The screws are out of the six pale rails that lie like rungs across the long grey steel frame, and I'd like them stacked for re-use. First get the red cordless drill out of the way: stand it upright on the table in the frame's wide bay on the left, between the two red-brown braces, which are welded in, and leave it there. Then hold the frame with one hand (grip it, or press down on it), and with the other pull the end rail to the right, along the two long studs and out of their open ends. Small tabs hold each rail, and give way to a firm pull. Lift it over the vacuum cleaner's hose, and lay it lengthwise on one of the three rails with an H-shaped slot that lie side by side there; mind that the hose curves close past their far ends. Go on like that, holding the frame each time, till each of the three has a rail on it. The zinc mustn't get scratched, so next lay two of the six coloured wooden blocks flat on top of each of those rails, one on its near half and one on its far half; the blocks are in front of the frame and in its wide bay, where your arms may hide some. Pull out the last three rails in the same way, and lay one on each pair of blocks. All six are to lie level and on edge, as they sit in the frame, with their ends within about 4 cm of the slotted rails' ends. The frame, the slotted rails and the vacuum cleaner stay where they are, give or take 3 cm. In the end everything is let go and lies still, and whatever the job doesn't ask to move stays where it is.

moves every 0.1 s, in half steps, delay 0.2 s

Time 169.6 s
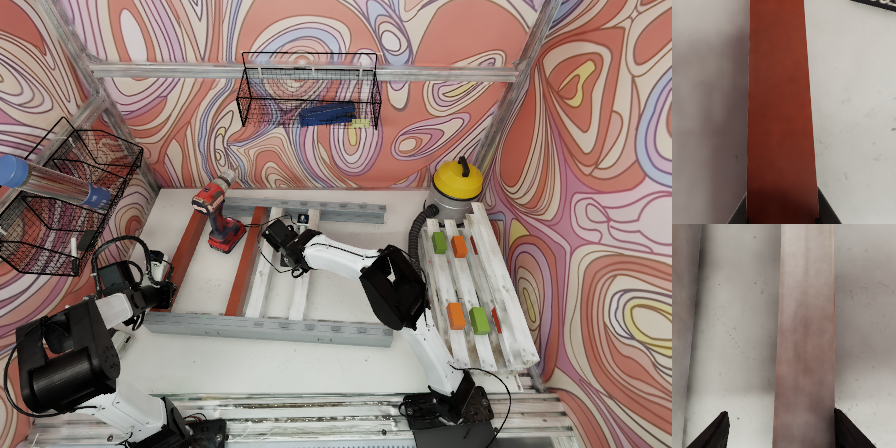C551 R481709383498583556600506494062 L388714360505577564600500493030

R519550488488500487500 L504512493496496495490
R518540490491500490500 L504512493496496495490
R511524495494502493500 L504512493496496495490
R506506498 L504514493496496495490
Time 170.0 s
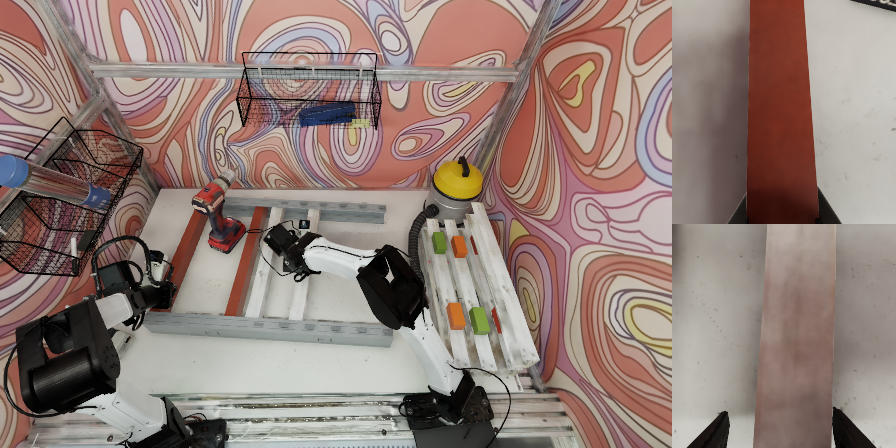C551 R483714381501586551600502495062 L388714360505577564600500493030

R500496500 L504512493496496495490
R497494503 L504514493496496495490
R497494503 L504514493496496495490
R497494503 L504512493496496495490
